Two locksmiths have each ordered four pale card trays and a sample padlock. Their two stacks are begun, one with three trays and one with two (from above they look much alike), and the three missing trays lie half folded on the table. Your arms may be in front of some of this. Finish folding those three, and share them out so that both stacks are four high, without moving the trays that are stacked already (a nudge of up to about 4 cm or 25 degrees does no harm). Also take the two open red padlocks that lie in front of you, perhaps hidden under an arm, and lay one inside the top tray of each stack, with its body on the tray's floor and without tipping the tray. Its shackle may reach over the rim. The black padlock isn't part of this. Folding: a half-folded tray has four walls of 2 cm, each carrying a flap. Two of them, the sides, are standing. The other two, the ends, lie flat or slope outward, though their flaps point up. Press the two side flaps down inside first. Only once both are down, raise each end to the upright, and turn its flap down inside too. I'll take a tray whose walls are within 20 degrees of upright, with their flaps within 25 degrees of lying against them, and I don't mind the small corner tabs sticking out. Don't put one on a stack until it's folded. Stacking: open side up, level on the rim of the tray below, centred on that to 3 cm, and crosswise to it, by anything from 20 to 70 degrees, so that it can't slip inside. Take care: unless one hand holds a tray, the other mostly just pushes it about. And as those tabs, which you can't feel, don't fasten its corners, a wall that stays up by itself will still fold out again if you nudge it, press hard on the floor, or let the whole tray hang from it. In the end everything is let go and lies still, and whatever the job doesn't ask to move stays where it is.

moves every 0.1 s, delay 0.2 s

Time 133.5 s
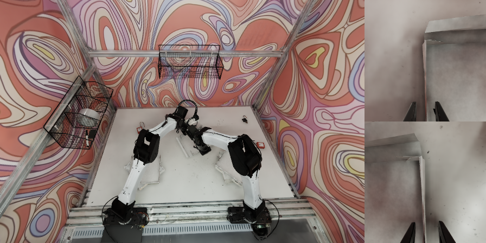C550 R540717372526593527546513412027 L520713409551582526548498412022

R512455503503481503500 L479476491482483493500
R521457506503473502500 L475476485481475493500
R526465508502467500500 L472467484483470493500
R527475515503459499500 L469461479486464492500
R524481521504454500500 L466458479489459492500
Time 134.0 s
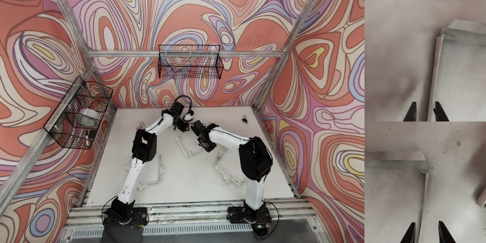C550 R547706373520593531563512424027 L512711406549585519566478428022

R519484529505450501500 L467463477491456492500
R514484536507447502500 L469469478493454491500
R507484543509445503500 L474476475494453490500
R502484545510444504500 L478479470495453489500
R494487549510445505500 L487481468497454488500
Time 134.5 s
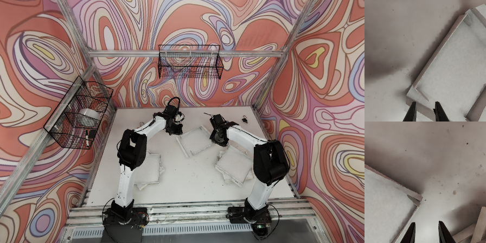C550 R560704380506594534590510458027 L500705394542588525589467469022

R488490553511446505500 L494482467499455487500
R483497547510450505500 L502486470500459487500
R482499540509454505500 L502490474501462487500
R481499530508462505500 L502493483502468489500
R482499523506469505500 L501495487503473490500
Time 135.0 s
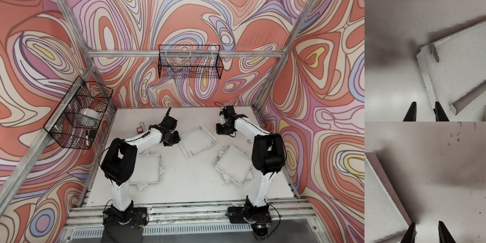C550 R564704397483592535598513513027 L496704377533588535589459519022

R484498513505477505500 L501494495504480492500
R486497509504484505500 L500493498505486494500
R489495504504489505500 L499490502505491495500
R491493504504493505500 L498488502505494497500
R492492505504495505500 L498488501505496497500
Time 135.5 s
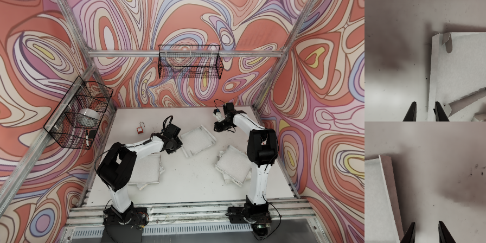C550 R561707403472591531590514541027 L497707372529586542578453542022

R492493505503496504500 L498488501504498498500
R493493505503497504500 L498488500504498498500
R493493505503497504500 L498488500504499498500
R494493505503497504500 L499490500504499499500
R495494505503498503500 L499494500
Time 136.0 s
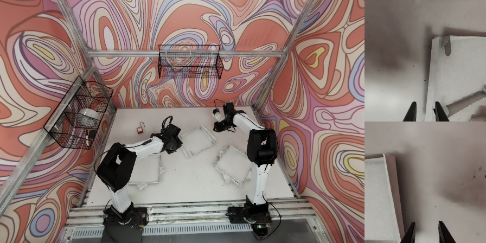C550 R560707403470590530589515543027 L497706372529585544576451543022

R497495505503499502500
R499497504 L499502499
R500498503
hold
hold
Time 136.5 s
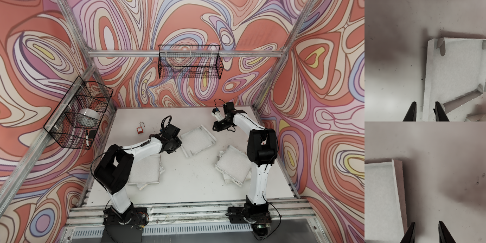C550 R558706404467589532587517546027 L497704372529583547575450542022

hold
hold
hold
R500501499499500500494 L501504500499500500494
R498501500499500500494 L501507500499500500494
R495503501499499500488 L502515501499499500489
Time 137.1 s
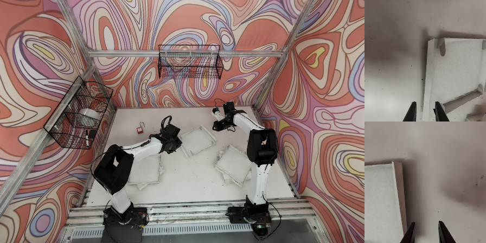C550 R558705405466588532587517546025 L496704372529583547575450542020

R492504502499498500488 L503524501499499500491
R490508501499498500490 L503530502498499502493
R490511500499498500493 L504535502497499503495
R488514498499498500495 L504533503495499507500
R487518497 L504530503494499510500
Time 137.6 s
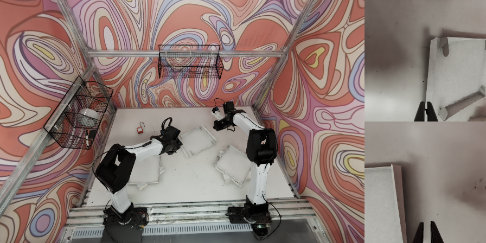C550 R558706406466588533587516546006 L497708372529583547575449543002

R488521495 L504524504493499511500
R490525493497499499500 L504518505494499510500
R492523493497499499500 L501515503495499508500
R492520493 L499515501495499507500
R493516493 L498515499495499506500
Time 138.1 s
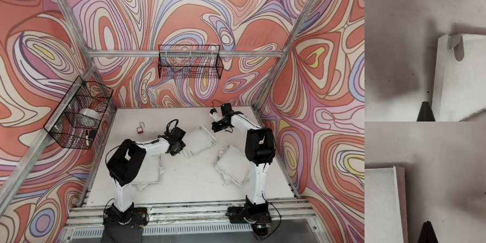C550 R555709406465588533586516548000 L500715374522587544579457545000

R494514494 L499513500496499505500
R495512494 L498511499496499504500
R496512494 L498511499496499503500
R497512494497501499500 L498510499496499503500
R497512494497501499500 L498510499496500503500
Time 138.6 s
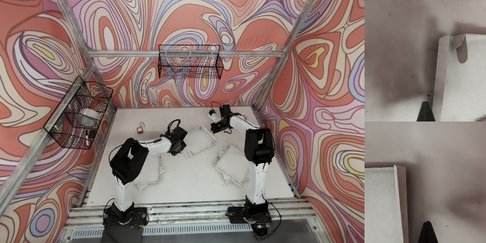C550 R554711406465588533586516549000 L500717374519588543580460546000

R497511494497501499500 L498509499497500503500
R497510494497501499500 L497506498
R499507496 L498502499
R501504499
R502501500
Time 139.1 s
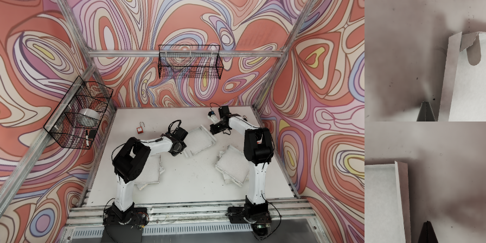C550 R553714404465588531586517548000 L500719374517590540581464547000

hold
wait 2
R500499500 L501500501
R499499499 L502500502
R497499497 L505501503
R495498496 L506501504
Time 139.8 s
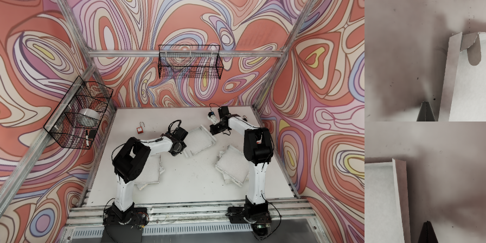C550 R553714404466589531587516547000 L500719374517590540581464547000

R493496495 L507501504
R491493496 L508501503
R491491497 L509498503500500499500
R492489497 L510495503
R493486498 L510492503501500497500
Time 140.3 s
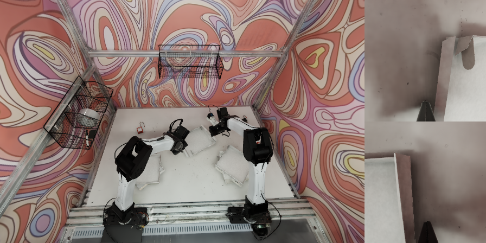C550 R551716402467590529587517547000 L502719377517590540581464547000

R494484499503500501500 L509490503501500496500
R493483499503500501500 L510490502501500497500
R493482499504500501500 L511489503500500497500
R491481499504500501500 L513489504499500500500
R489480497504499501500 L513492503497500503500
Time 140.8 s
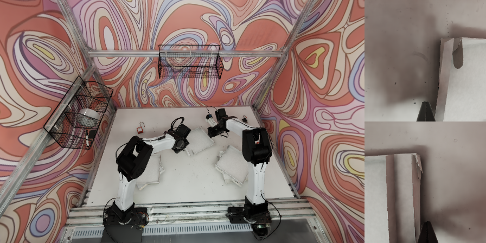C550 R550718401467590528587517546000 L505716379518589542580462546000

R488478498504499501500 L511498501494499508500
R488478498505499501500 L508503499491499511500
R490479499505500502500 L503506497490499514500
R492479500505500502500 L499507494489499515500
R494479502505500502500 L494508491490499514500
